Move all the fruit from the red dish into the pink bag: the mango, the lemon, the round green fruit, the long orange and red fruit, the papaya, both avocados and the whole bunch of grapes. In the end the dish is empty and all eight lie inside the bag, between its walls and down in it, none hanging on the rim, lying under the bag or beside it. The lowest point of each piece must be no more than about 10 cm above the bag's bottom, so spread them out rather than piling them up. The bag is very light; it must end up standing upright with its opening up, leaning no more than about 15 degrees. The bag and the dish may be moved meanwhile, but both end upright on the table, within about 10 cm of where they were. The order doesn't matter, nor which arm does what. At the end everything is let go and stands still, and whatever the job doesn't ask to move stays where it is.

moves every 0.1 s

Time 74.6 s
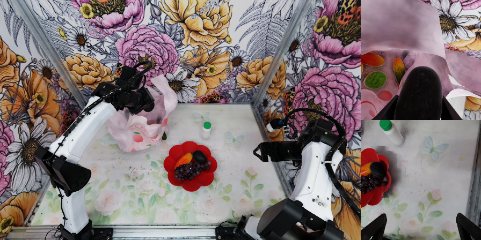C550 R581646331476587544597517520094 L461630382522573564580449531055

L496565531489459479500
L503568531490459478500
L510568531491458478500
L515566530492458478500
L519564530493462480500
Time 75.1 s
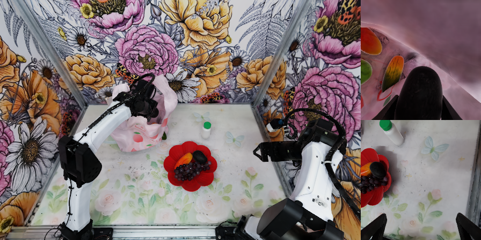C550 R581646331476587544597517520094 L463656392509579560538441572055

L524560529495466482500
L518552525498475486500
L511547521500481490500
L503537515500488494500
L500532511500492497500
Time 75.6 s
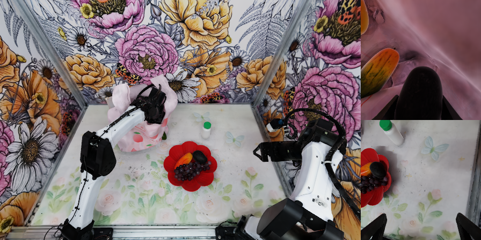C550 R581646331476587544597517520094 L470671399506579561510439579055

L498530507499495500500
L498530504498496501500
L497529503497497502500
L497528502497497502500
L496526501497497502514
